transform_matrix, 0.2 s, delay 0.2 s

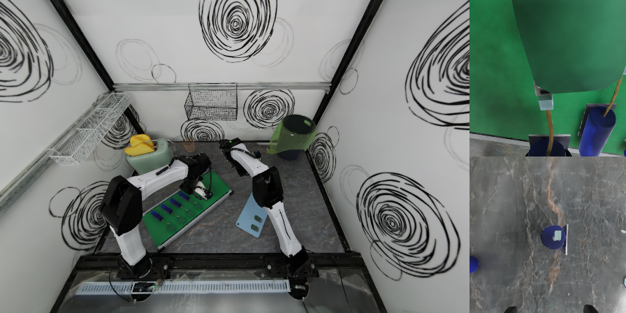R 434 -140 95, 16 -43 -89, -93 -36 1, 45. L 327 153 87, 14 25 -96, -87 49 1, 19. Camera -55 -71 801, 64 0 -77, 0 -100 0
right matrix: 0.324 -0.932 0.162 0.434 -0.825 -0.362 -0.434 -0.140 0.463 0.006 -0.886 0.095; gripper: 0.045
left matrix: -0.476 -0.869 0.136 0.327 -0.832 0.495 0.251 0.153 -0.286 0.006 -0.958 0.087; gripper: 0.019

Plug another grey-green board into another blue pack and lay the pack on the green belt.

right matrix: 0.312 -0.937 0.160 0.432 -0.807 -0.350 -0.476 -0.149 0.502 0.019 -0.865 0.097; gripper: 0.046
left matrix: -0.475 -0.869 0.138 0.327 -0.832 0.495 0.251 0.152 -0.286 0.005 -0.958 0.087; gripper: 0.000
